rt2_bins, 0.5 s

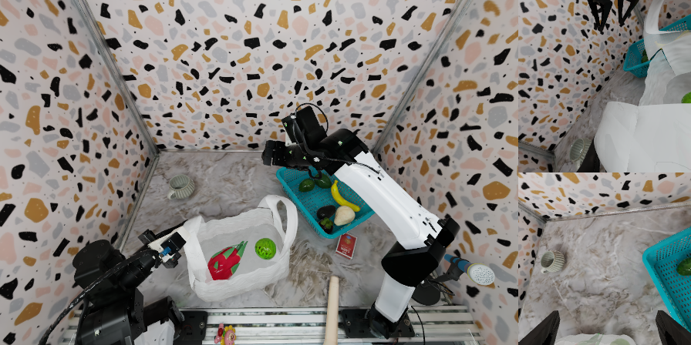R 390 -9 331, 61 34 -72, 12 -93 -34, 89. L 185 235 302, 82 -54 -17, -53 -61 -59, 7. Camera -54 60 794, 64 -2 -77, -1 -100 1

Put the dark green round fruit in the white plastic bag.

0 144 109 96 92 136 156 35 128 128 128 128 128 128 255
